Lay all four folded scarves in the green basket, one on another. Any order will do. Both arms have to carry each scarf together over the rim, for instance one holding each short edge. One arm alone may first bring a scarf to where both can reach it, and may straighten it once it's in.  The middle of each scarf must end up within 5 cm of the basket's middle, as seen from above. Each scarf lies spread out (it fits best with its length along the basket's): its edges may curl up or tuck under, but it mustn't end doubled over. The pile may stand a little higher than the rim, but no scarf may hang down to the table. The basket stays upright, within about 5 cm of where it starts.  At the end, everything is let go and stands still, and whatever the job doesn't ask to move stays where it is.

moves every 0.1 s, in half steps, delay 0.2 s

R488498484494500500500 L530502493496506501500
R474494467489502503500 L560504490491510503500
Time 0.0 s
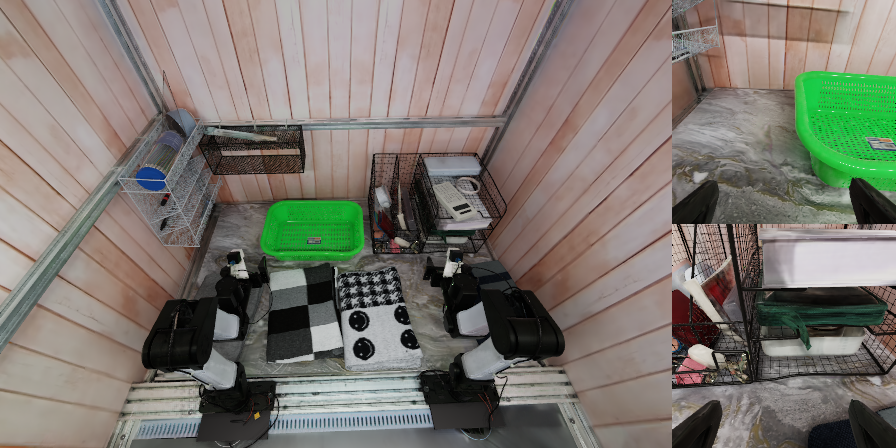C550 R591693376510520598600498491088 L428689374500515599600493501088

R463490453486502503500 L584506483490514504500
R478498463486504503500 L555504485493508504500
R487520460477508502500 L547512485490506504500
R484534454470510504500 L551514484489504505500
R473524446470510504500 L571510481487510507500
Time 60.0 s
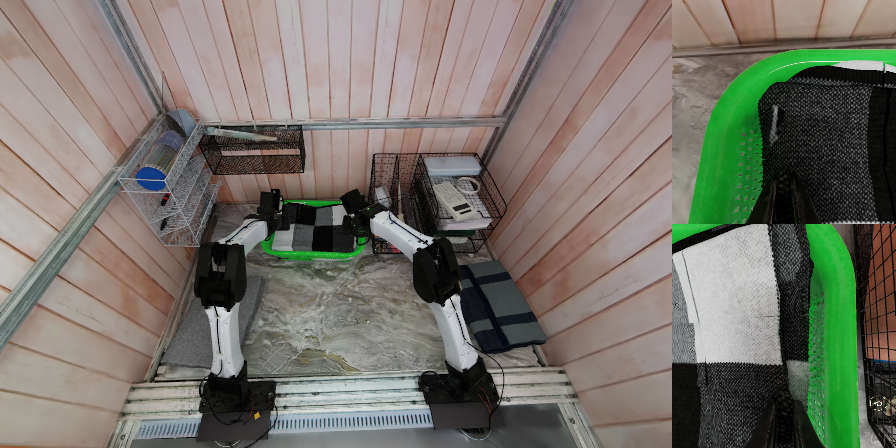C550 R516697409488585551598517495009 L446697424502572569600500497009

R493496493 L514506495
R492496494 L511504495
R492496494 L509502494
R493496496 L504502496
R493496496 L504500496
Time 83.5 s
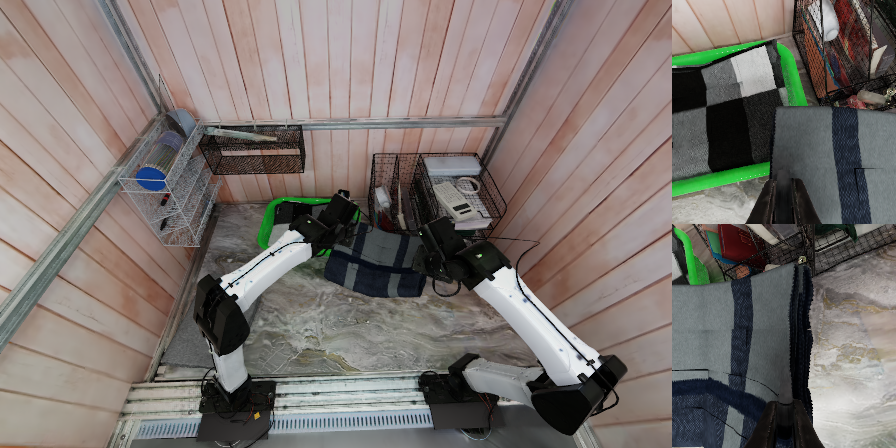C550 R561660350498584554593522469009 L505659382520571568596500472009

R496508490493494498493 L507520490493508501492
R497508491493494498493 L506518492494506503491
R499506493496496499493 L503518492496504501492
R500504494 L500516494
R501502496 L500514497
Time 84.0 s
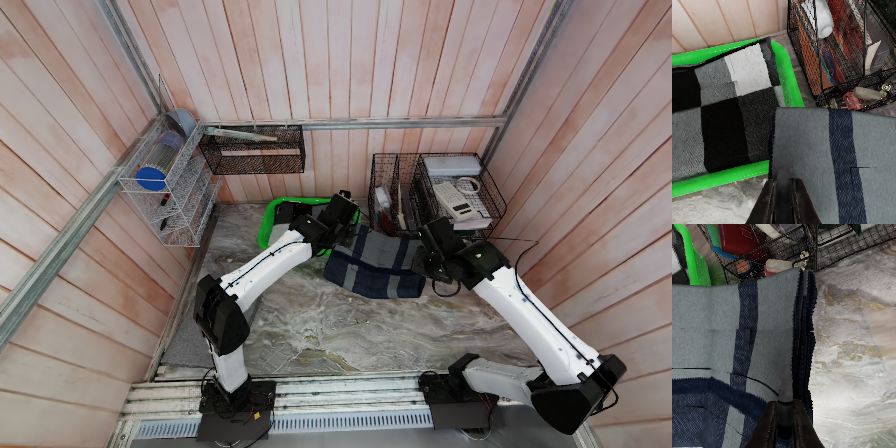C550 R560661349497585552593521470009 L506660381523572566595499469009

L503504500
hold
hold
R484492524501498504493 L480490519500496500492
R468486548503496509493 L460482539500494500491
R451478567505492514493 L443474553500492500491
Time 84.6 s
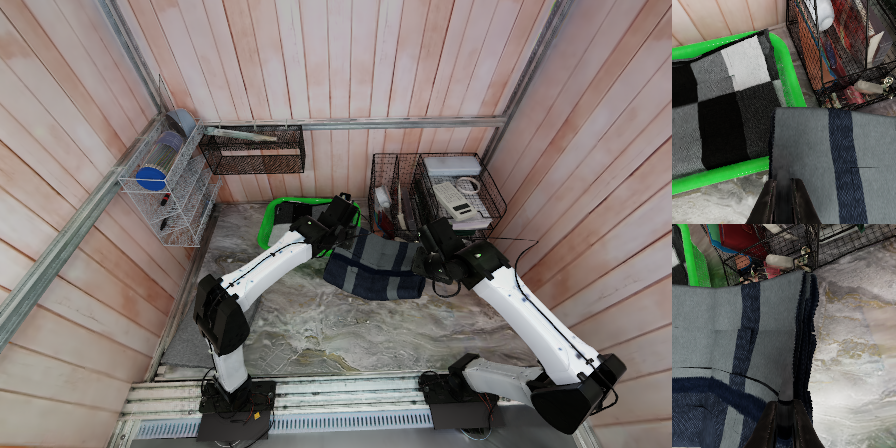C550 R560661349497586552593521471009 L506662380522573564595499468009

R443480580507492519493 L437470564503492500492
R442480581508492523493 L444476565501494501492
R441480580507492524493 L448488567500494503492
R439482581507492524493 L449498568497496503491
R436482581507492524493 L448508570496496504492
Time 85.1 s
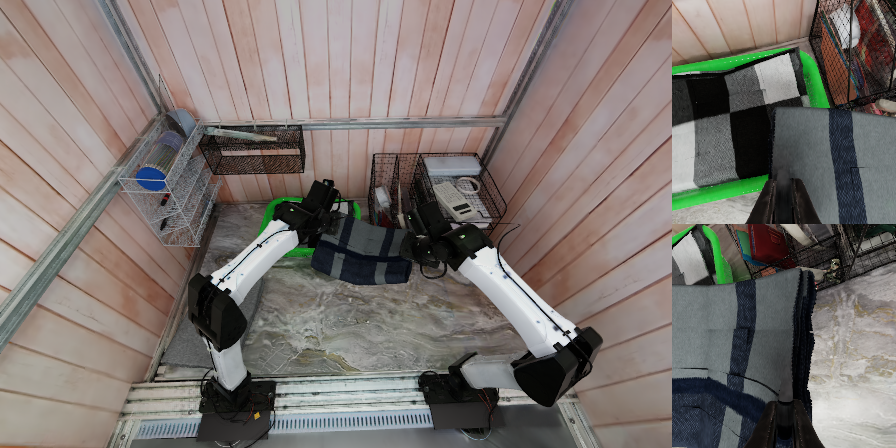C550 R550659362488584553592529475009 L493655391520572567597498474009

R436484578508490526493 L446508568496496504492
R435486579508490526493 L446506568497496503492
R435486579508492526493 L445506567499494501492
R434484581507490524493 L444506568499494501491
R432488579507490524493 L441508565499494501492
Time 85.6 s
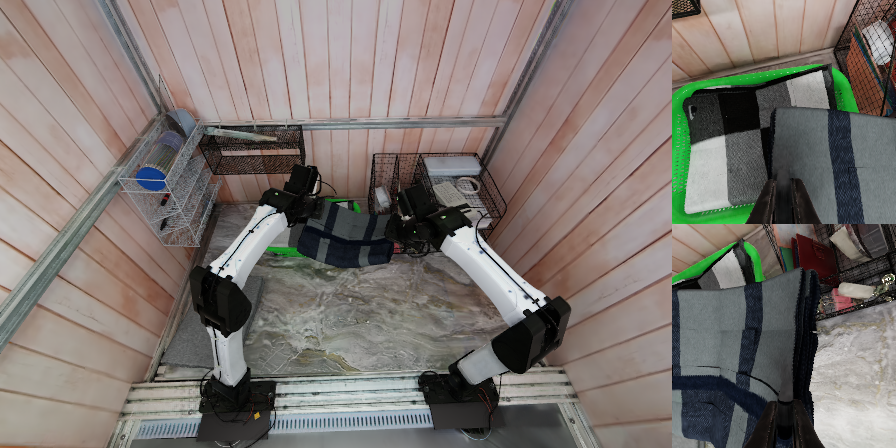C550 R539658377475580554589541480009 L480654403516572567598498478009

R431490578505490523493 L439510564499494501492
R431492572505490523493 L438514560497492500491
R428500572504490521493 L437522558497492500491
R427508571504490521493 L435532557497492500491
R427514568504488521493 L437538553497492500491
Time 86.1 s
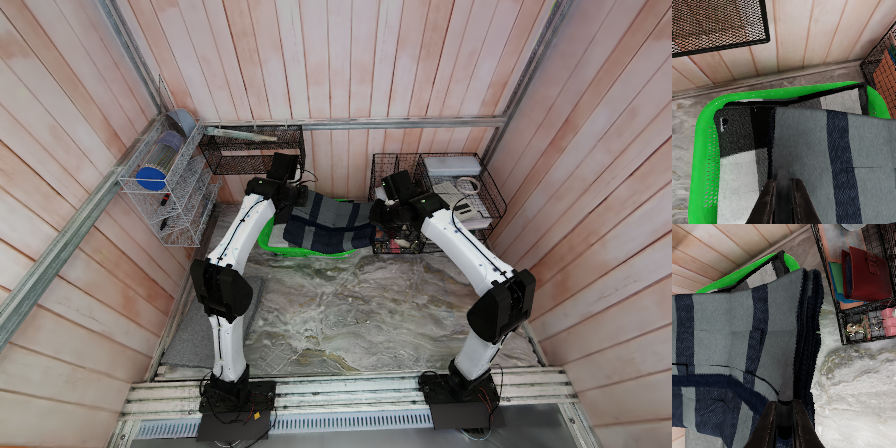C550 R527658391465576555586550486009 L467653414513572568599498483009

R427520568504490521493 L438544554499492501491
R427522568505490523493 L442546556500494500492
R445510553507492519493 L462532547
R451508547507494519493 L468532545503496500492
R454506547508494517493 L470532543
